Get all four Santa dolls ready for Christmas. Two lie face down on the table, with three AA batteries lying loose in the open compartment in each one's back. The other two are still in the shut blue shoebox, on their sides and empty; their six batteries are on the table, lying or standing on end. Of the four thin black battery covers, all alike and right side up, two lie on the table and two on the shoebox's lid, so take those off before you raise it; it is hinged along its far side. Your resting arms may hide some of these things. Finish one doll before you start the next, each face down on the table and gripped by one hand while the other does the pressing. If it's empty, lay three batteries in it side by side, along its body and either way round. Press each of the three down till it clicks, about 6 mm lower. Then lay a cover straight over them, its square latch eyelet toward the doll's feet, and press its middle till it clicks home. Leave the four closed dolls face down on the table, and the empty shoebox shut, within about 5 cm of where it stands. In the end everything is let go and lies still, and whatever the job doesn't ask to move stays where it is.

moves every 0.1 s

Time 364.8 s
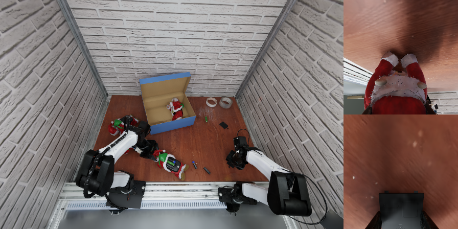C552 R605721325511599513575500434047 L486701325555582483530500595046

R500491500500500500506
R500481500
R500477501
R500474503
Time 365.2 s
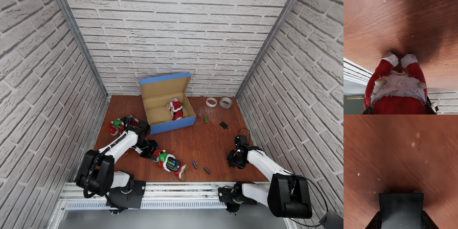C552 R605718325511599513575500434047 L486701325555582483530500595046

R500482501
R500489499
R500493500
R500493502
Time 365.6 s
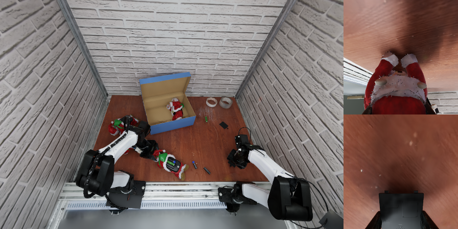C552 R605716324511599512575500434047 L486701325555582483530500595046

R500493503
R500492504
R500493504
R500495503
